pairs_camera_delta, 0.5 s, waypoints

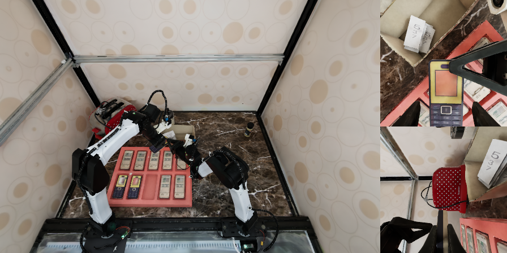R -114 81 909, -71 -53 46, 0 65 76, 14. L -163 77 869, 21 44 87, 71 55 -44, 64. Camera 885, 0 -64 -77

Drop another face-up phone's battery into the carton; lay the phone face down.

R: position x=+2 y=-9 z=+5 rotation rx=-0.7 ry=+0.9 rz=+1.6 grip=-14 | L: position x=-34 y=-40 z=-45 rotation rx=+3.2 ry=+0.7 rz=-3.8 grip=+1
